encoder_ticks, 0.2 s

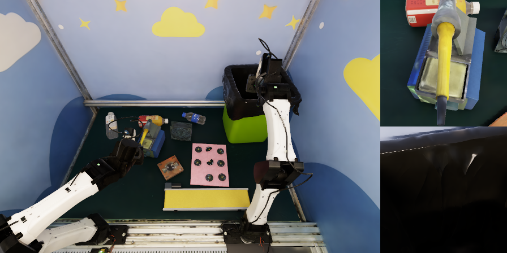R joints -3 109 133 -53 7 3, 517 -357 410, 86 -17 -48, -18 -98 2, 51. L joints -38 62 51 -30 -28 -22, 298 172 218, 81 -3 -59, -5 -100 -1, 46. Camera -121 -53 879, 64 -2 -77, -1 -100 1
2013,3292,3564,1449,2124,2077,51,1614,2754,2629,1704,1733,1794,46

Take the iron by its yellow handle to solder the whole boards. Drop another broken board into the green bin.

2010,3288,3581,1488,2118,2080,52,1614,2754,2629,1704,1733,1794,45
